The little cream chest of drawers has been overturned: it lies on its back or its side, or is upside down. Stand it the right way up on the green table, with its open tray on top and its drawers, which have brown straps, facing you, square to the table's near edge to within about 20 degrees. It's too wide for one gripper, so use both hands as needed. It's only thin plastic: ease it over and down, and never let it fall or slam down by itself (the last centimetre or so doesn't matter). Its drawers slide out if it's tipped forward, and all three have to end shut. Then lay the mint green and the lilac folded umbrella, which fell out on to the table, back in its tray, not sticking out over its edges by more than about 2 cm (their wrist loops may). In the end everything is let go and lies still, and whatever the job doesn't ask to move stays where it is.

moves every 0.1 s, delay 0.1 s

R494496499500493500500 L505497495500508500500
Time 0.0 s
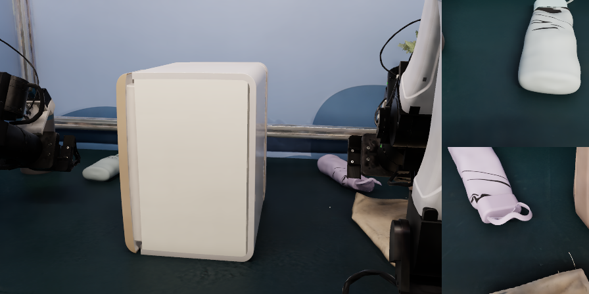C514 R570558438518549585598501479091 L418561468515544588599499484091

R489493498500486501500 L511494490499515500500
R483488497500480501500 L517490484499522500500
R480482497502477501500 L519487482500525500500
R476478498503474501500 L521488479499527500500
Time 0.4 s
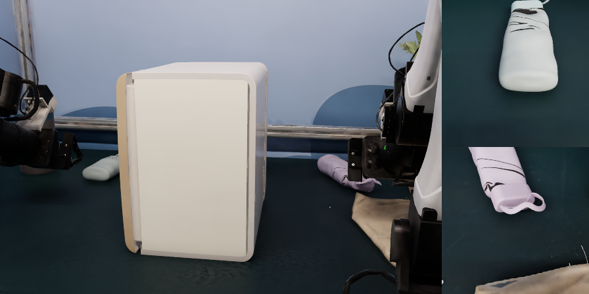C514 R567558436508552585599502489091 L421558466527543586596498471091

R475476500503473502500 L523492476498528500500
R475476499504472502490 L524492474498529500489
R473477497504472502490 L525490474499529500489
R472478494504471502484 L525487475500530500483
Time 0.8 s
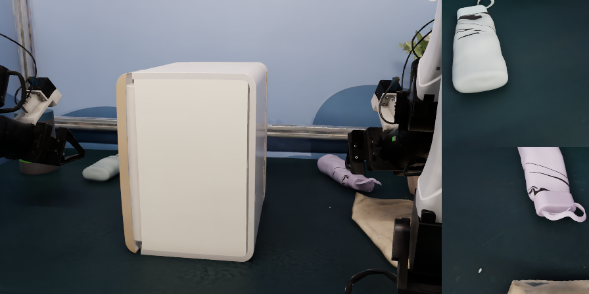C514 R562555436488551585599505511084 L427555460547543577586497449084

R472478493504471502489 L524484476501530499489
R472477492505471502481 L523482475501529499481
R472478490505472502486 L522484472501529499486
R471480488504472503479 L522484470501529499478
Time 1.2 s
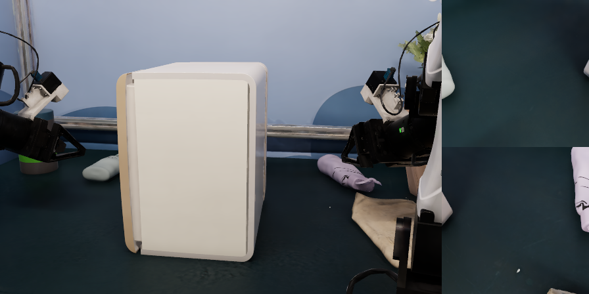C514 R556551434466549580593507535061 L433552454566543561569496428061

R471481487504472503486 L521485469501529498485
R471483487504472504478 L520485468501529497478
R471486486504472505485 L520484467501529497485
R471487484503473506479 L519484466501529496480
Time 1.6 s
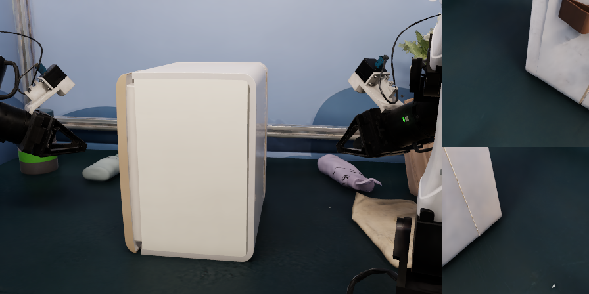C514 R549546432447546571582507557033 L439548446580542542548497412032

R470486483504473507487 L519485465500529496487
R469484483505473508485 L520487462499529495486
R467484482505473508491 L521487460499529494492
R466484481505474509488 L523485457499529493489
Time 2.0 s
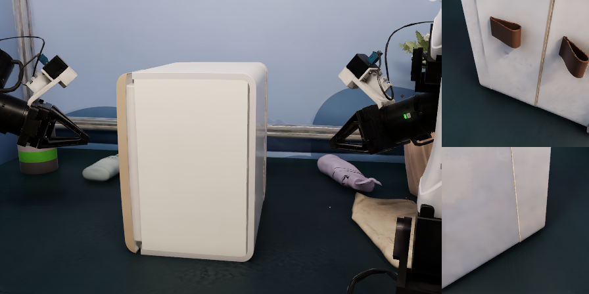C514 R543544430430543558566507575009 L443544439589540522524499403010

R463483480505474509494 L523483457499529492493
R464483480505475510500 L521483459498527491500
R468484482504478510500 L518484462497524492500
R473484483503481510500 L515485465496520492500
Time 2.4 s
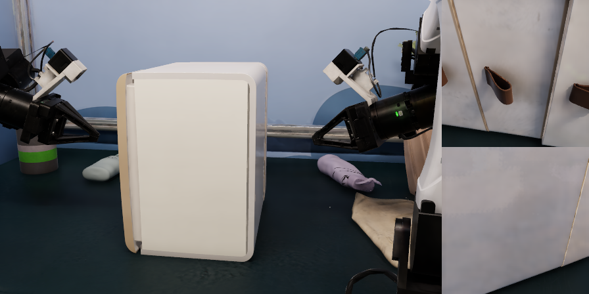C514 R534541427417538541546505589000 L450541430593536498497501400000

R477485485503485509500 L513485470496516493500
R480485487502488509500 L510486474496513494500
R482486488501491508500 L508487479496510494500
R485486491500492508500 L507488482495508495500
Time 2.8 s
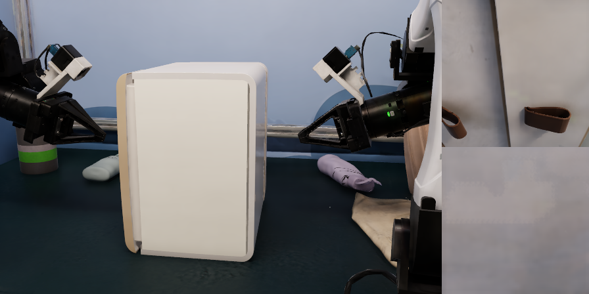C514 R529540424410534529532503595000 L454540423593533483481503402000

R487486492500493507500 L507488484495507495500
R488487493500494507500 L507488485495507495500
R488487493499494507500 L507488486495507495500
R489488493499495507500 L506489488494506496500
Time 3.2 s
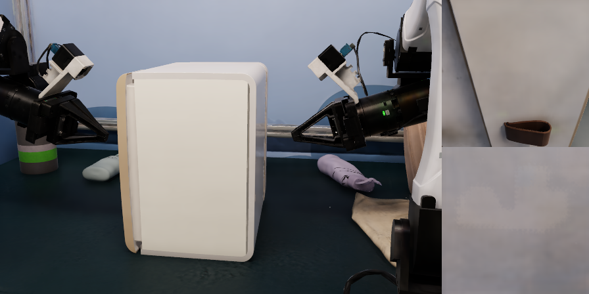C514 R526539422408532524526501597000 L456539420592532477474504403000

R491488495498497507500 L504489490494504496500
R493489495498498507500 L502489492494502497500
R494489496497499507500 L501490493494501497500
R495490497497499506500 L501490494494501497500
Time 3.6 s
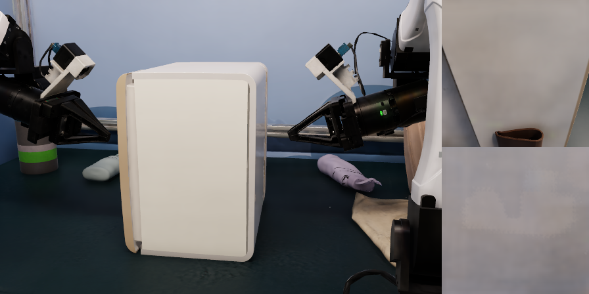C514 R525539422407531521522501597000 L457539418591531473471504404000

R495490497497500506500 L502490494494501497500
R495490498497500506500 L502491495494501498500
R496491498497500505500 L501495495495501499500
R497493498498500504500 L500497497496500499500
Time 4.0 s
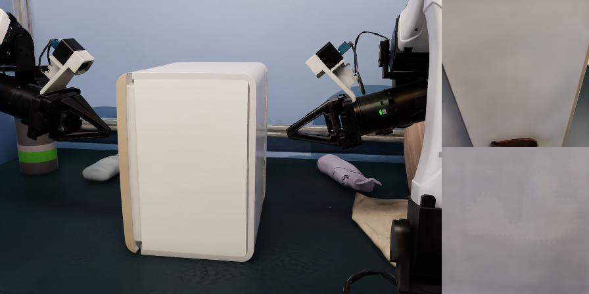C514 R524538421406528520522502598000 L457536418592528472470502405000

R499496499
hold
hold
hold
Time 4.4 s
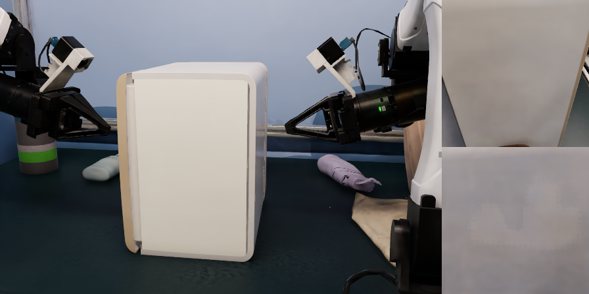C514 R523536421405526520522505597000 L457536417592527471470500405000

hold
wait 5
R492501502499497499500 L510502499501505501500
R484501504499494500500 L520502498501510501500
R481500504499494501500 L523501499501510499500
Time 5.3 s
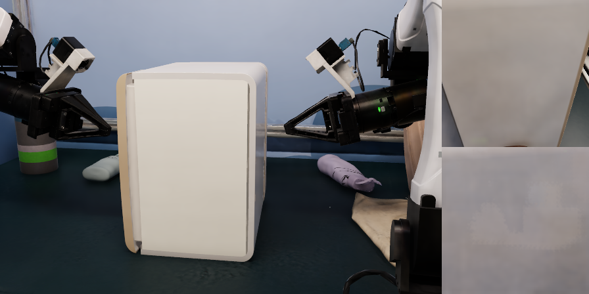C514 R522536421405526519520505598000 L459536416591527468468499405000

R484500504500495502500 L519499500501507498500
R490499503500497502500 L512498500502504498500
R492498504500498502500 L510496501502504498500
R492497504 L509496503501502498500
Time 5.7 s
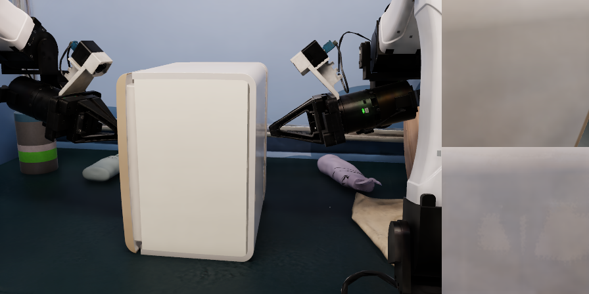C514 R517537422404525512514505599000 L464537415588526461460499409000

R492496503 L509495502
R494496502500499502500 L507495501501501497500
R495495500 L506494500502501497500
R494493499500499503500 L506493500502502496500
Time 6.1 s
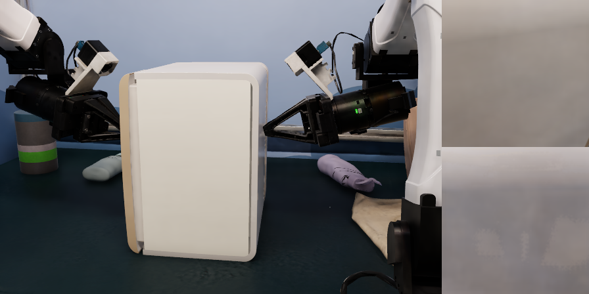C514 R515537422404525511513505599000 L466537416588526459458499409000

R492493498500498503500 L507491499502502495500
R490490497501498505500 L508488498502502493500
R487487497501497506500 L510485498502503492500
R488486503501498506500 L511484496502505492500
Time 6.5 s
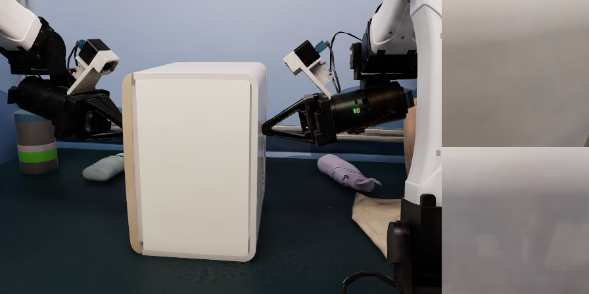C514 R514536422403523510512505599000 L467536415588524459457500410000

R490486508501499506500 L512484493502508493500
R489486513500498505500 L515485491503508492500
R487488515499497505500 L516486489504508491500
R484491516496495505500 L516490489506503491500
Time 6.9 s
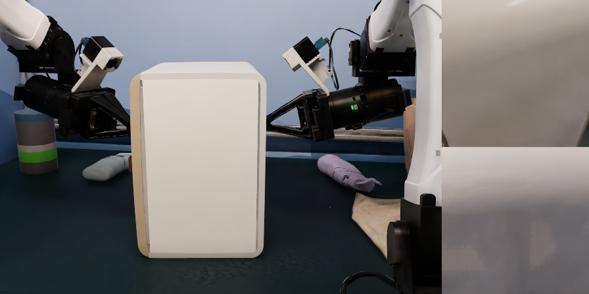C514 R514535426403522511512503599000 L469535413586522453452499412000

R481493515495493505500 L516493492508499491500
R481495511494493505500 L516493498509492492500
R484496507495494504500 L518491507508487493500
R488496504495495503500 L520490516508483494500
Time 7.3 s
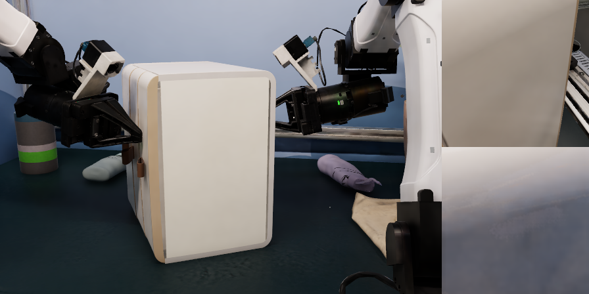C514 R511534433402520506507505600000 L471536406587519454453502412000

R490496506496495502500 L521489521508480495500
R488497505497495502500 L521486523508478494500
R487498503496495502500 L520481524507477492500
R487499501496495501500 L519477526507476491500
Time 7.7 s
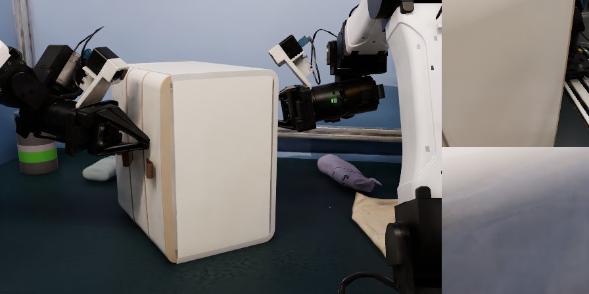C514 R510534437402519503504506600000 L474538405591518464463501407000

R486499501496495501500 L518475527508475490500
R482500503496493501500 L518472528509470489500
R479500505496492500500 L519470529509466488500
R477500506496492500500 L519468531509463488500
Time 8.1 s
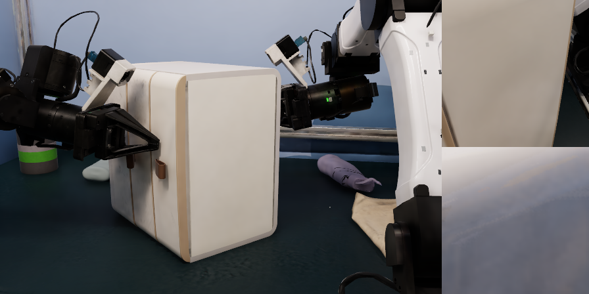C514 R508534442402519500501504600000 L478538405596516476475500403000

R477500504496493500500 L517467533509463489500
R480500501496494499500 L514466536509464491500
R481500501496495499500 L510466537510465492500
R482500499496496499500 L507468538509468493500
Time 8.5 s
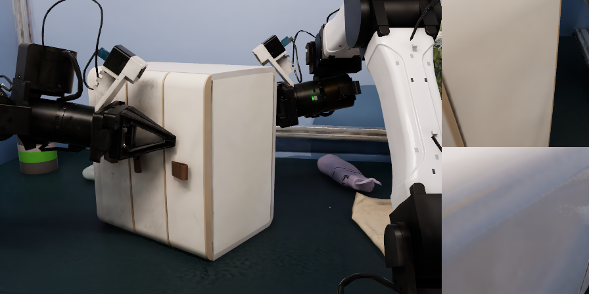C514 R504534447402518496496501600000 L484536403599515494493503400000

R482500498496496500500 L505471538508470495500
R485501495495497500500 L502474538507474495500
R487501494495497499500 L501474538507477494500
R493503495495498498500 L500479531505482495500
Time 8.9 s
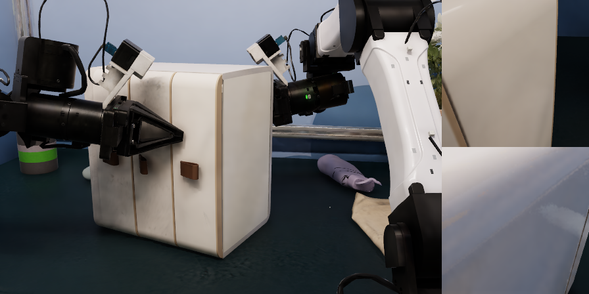C514 R502534449402518495495499600000 L486535404598517504503506400000

R496505497496499498500 L499484526504485496500
R499506498497499497500 L499487522503487497500
R501507499497500497500 L499488519503489497500
R502508500497500497500 L499489517503490497500
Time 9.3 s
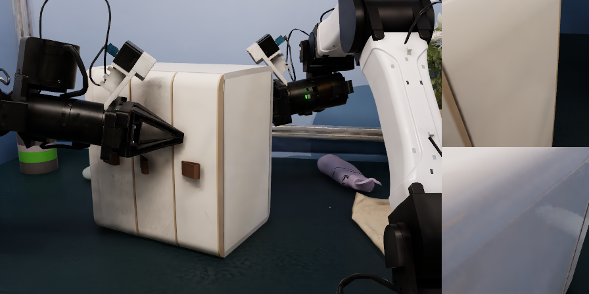C514 R502533449402518495495498600000 L486536404598519506505506400000

R504509501498500496500 L500490514502491497500
R505510502499501496500 L500491512502493498500
R507510503499501496500 L500492509502494498500
R507509503500501496500 L500492507502495498500
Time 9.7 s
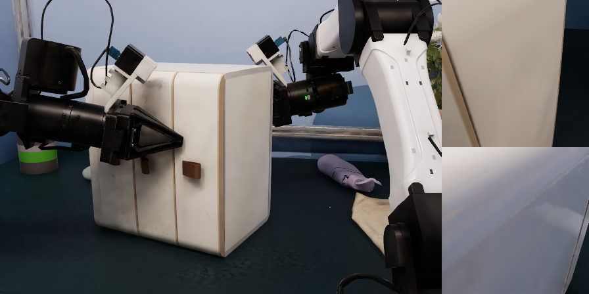C514 R502534450402519495495498600000 L485538405598521507506505400000

R506509503500501496500 L500490506502496497500
R506508502500501496500 L500489507503496496500
R505508502499501496500 L501487508503496495500
R505507502499501497500 L501486508503496495500
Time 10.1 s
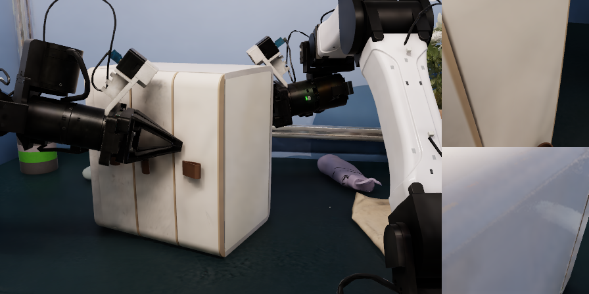C514 R502535450402520495495498600000 L485539405597523507507503400000

R505507502499501497500 L501486508503496495500
R504507501499501497500 L501486507503496495500
R504506501 L501486507503496495500
R502505500 L501487506503497496500
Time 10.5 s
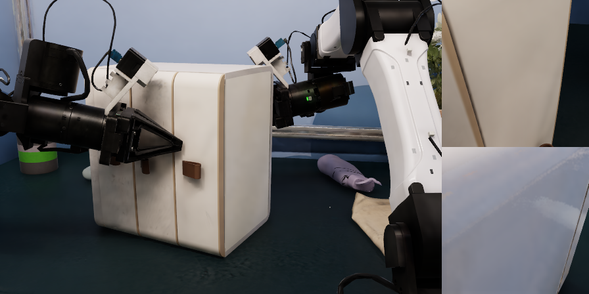C514 R503535451402521496495497600000 L485539405597523508507503400000

R501503499 L501489505503497496500
R500502499 L501491504503498497500
L501494503
L500497502
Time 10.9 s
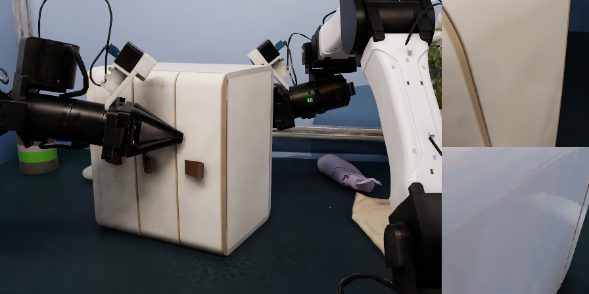C514 R503537451403523496496498600000 L485536406598519510509505401000

hold
hold
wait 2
R509499505 L487501493496500502500
R518500510 L473502488493500503500
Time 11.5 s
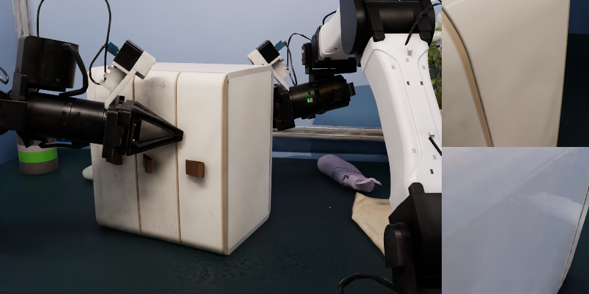C514 R503537451403523496496499600000 L485535407598518511510506401000

R518500510 L473506488492501504500
R522500507499504500500 L471514490483501506500
R522499504498507500500 L473520491475502509500
R526495503499509500500 L469512493470501506514
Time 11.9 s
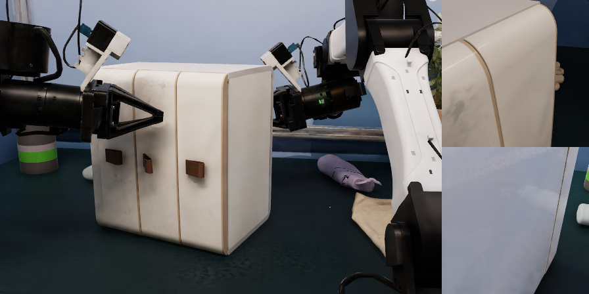C514 R510538455403522499499500600000 L478529406598514514513503401000

R530488502501511499500 L469501494468501501505
R530478496504511498500 L471494497467501498505
R528475491505511497500 L473488498467502496500
R517478494505507497500 L483492495474504497500
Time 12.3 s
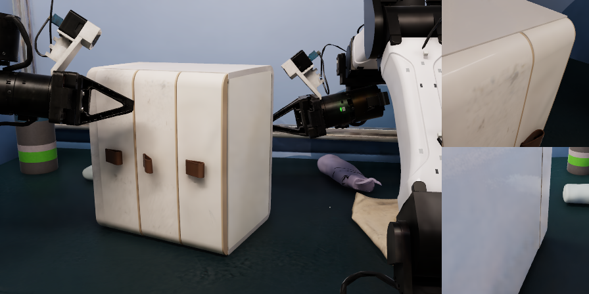C514 R520540454403523509511506599000 L467524408598514516519480404004

R515483492504506497500 L484486495476504495506
R515488489504506497500 L483483498476504494506
R513490487502506497500 L484483500479503494500
R515487486504507497500 L483479501479503493509
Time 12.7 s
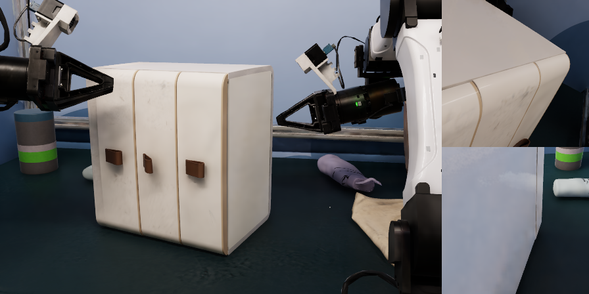C514 R525539450404525516518506598000 L461517411598508517519462410010

R515485486505507497500 L481477501478503493509
R512487486504506497500 L483478503480503494505
R512488485504507496500 L482477505479503493511
R512490483504507496500 L482478507476503493511
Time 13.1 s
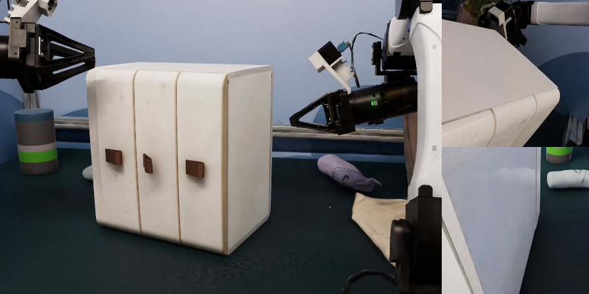C514 R529538444406526523526507596000 L454508414598502520518447417021

R510491485504506497500 L485483507479503494506
R512490484505507497500 L485482512478503494511
R513492481505509497500 L484483517476503494510
R513493475504510497500 L481485527473501494513
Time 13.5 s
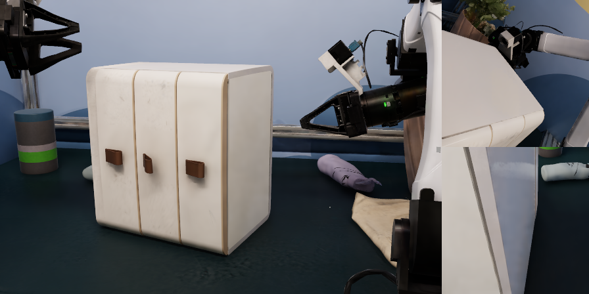C514 R533538438409528530533507594000 L448501419597499523516431429037

R514491476506511496500 L483489530472501493508
R513491478506512496500 L486497531472501493510
R512493479506512497500 L488502532472501493506
R511493480505512497500 L491508533473500493505
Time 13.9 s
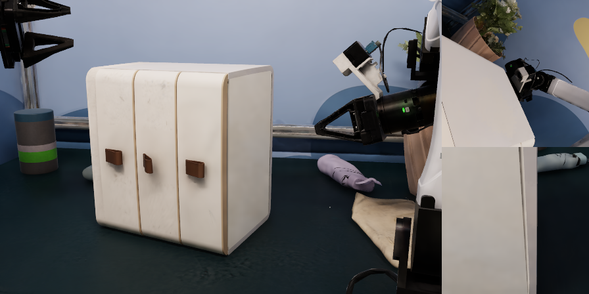C514 R537538427414529541545507589000 L443499431596499527513414450050

R511493482505512497500 L494513534473500493500
R510493484505511496500 L498518530476500493500
R508492487504510496500 L500520526478500494500
R507492491504508496500 L501519521482499494500
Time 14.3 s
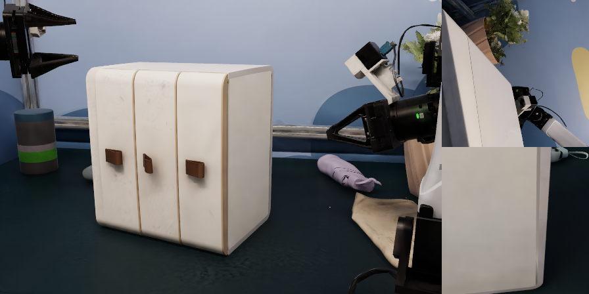C514 R539538419420530552556506583000 L441504443596500528507403476053

R506494493503507497500 L503518514485499495500
R505495495503506497500 L504518509488500496500
R504495496503505497500 L505520505488500497500
R503494498503504497500 L505521503489501498500
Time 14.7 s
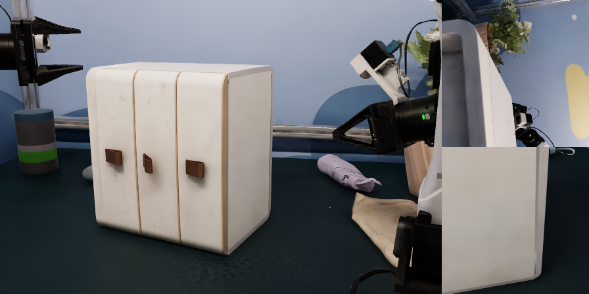C514 R541538416424531557561506579000 L441508448595499530503401488053

R503494498503503497500 L505520502490501498500
R503495498503503497500 L504520502490501498500
R503495498503503497500 L504521502490501499500
R503495498503503497500 L504520502490500499500
